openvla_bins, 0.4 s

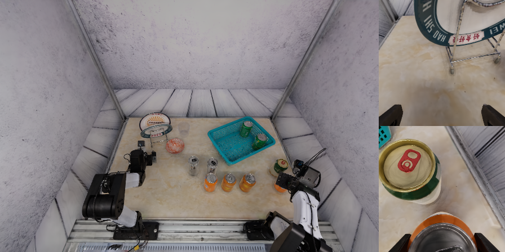R 504 279 819, 29 10 95, 90 32 -31, 66. L -265 161 951, -9 -33 94, 100 -2 9, 88. Camera 898, -1 -66 -75

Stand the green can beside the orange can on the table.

128 125 125 128 129 129 238 128 128 128 128 128 128 255
